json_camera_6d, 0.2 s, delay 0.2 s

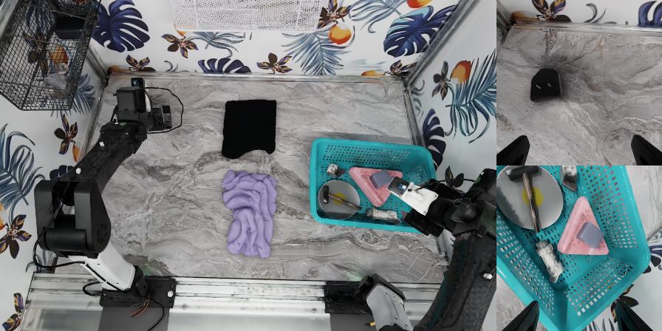R 400 87 696, -3 -10 100, 52 -85 -7, 68. L -304 -157 894, -11 -36 93, 99 -8 8, 92. Camera 871, -1 -41 -91
{"right": {"position": [0.400, 0.087, 0.696], "rotation": [-0.853, -0.516, -0.072, 0.521, -0.851, -0.068], "gripper": 0.068}, "left": {"position": [-0.304, -0.157, 0.894], "rotation": [-0.047, -0.930, -0.364, 0.993, -0.083, 0.084], "gripper": 0.092}}

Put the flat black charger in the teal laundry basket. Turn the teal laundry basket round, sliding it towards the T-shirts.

{"right": {"position": [0.385, 0.131, 0.703], "rotation": [-0.955, -0.296, -0.004, 0.295, -0.955, 0.039], "gripper": 0.065}, "left": {"position": [-0.342, -0.161, 0.930], "rotation": [-0.117, -0.923, -0.366, 0.985, -0.156, 0.077], "gripper": 0.093}}
